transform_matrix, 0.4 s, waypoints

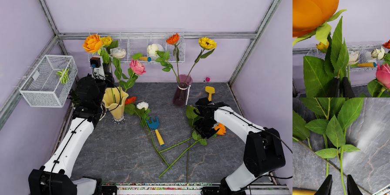R 271 -228 77, 0 1 -100, -84 -54 -1, 26. L 424 240 429, 98 -13 13, -13 -99 -3, 4. Camera -139 64 889, 64 0 -77, 0 -100 0
right matrix: 0.542 -0.840 0.002 0.271 -0.840 -0.542 0.009 -0.228 -0.006 -0.007 -1.000 0.077; gripper: 0.026
left matrix: -0.133 -0.130 0.983 0.424 -0.008 -0.991 -0.132 0.240 0.991 -0.025 0.131 0.429; gripper: 0.004

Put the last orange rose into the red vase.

right matrix: 0.513 -0.858 -0.012 0.273 -0.858 -0.513 0.001 -0.233 -0.007 0.010 -1.000 0.056
left matrix: -0.085 -0.123 0.989 0.443 0.015 -0.992 -0.122 0.242 0.996 0.005 0.087 0.375; gripper: 0.000
